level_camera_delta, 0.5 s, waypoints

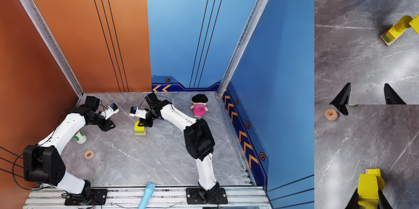R -111 754 492, -65 76 5, 9 1 100, 28. L -282 740 478, 33 88 33, 71 1 -70, 53. Camera 899, -1 76 65, 100 1 0

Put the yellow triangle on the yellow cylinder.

R486507515504492499490 L494498497503503498501
